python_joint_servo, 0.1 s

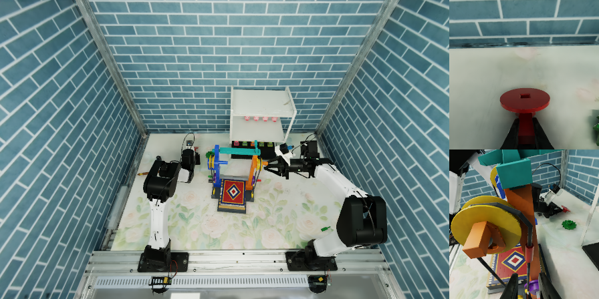R joints 2 89 63 -28 -72 -45, 329 -133 222, 15 96 -25, 97 -19 -14, 23. L joints -10 129 64 41 -9 -4, 561 236 27, 92 1 -39, 1 -100 0, 13. Camera -122 58 892, 63 -1 -78, -1 -100 0
right.servo_j([0.034, 1.546, 1.098, -0.496, -1.257, -0.784])
right.gripper.move(0.023)
left.servo_j([-0.168, 2.251, 1.117, 0.724, -0.165, -0.072])
left.gripper.move(0.013)

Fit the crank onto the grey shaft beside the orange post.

left.servo_j([-0.168, 2.149, 1.128, 0.616, -0.166, -0.071])
left.gripper.move(0.000)
